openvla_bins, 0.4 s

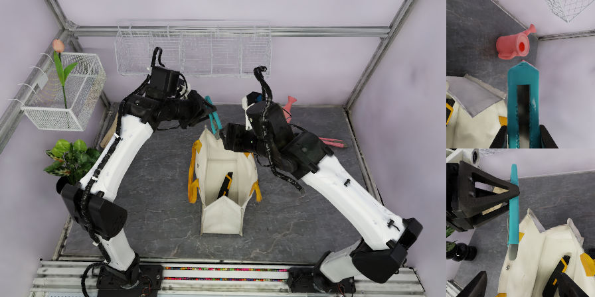R 27 -39 701, -50 -21 84, 85 4 52, 66. L -40 -112 778, 70 -4 72, 59 -54 -60, 27. Camera 921, 0 -55 -83

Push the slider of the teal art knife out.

127 127 129 128 127 127 183 128 128 128 127 127 129 0
